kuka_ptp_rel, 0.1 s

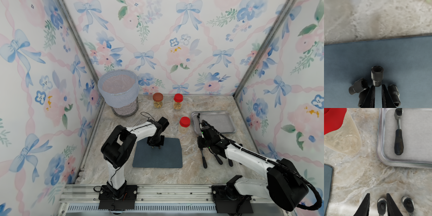R joints 30 73 36 -18 13 20, 286 -181 84, 59 9 -81, 12 -99 -2, 25. L joints -36 107 67 -47 -2 -29, 272 107 27, 4 -1 -100, -14 -99 1, 9. Camera -117 74 901, 63 0 -78, 0 -100 1

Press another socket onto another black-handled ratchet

R: PTP_REL {A1 4.12, A2 -2.98, A3 -2.11, A4 -2.02, A5 2.19, A6 3.66}
R: GRIP(31.5)
L: PTP_REL {A1 -0.06, A2 -0.52, A3 0.52, A4 -0.99, A5 0.00, A6 -0.03}
L: GRIP(8.7)
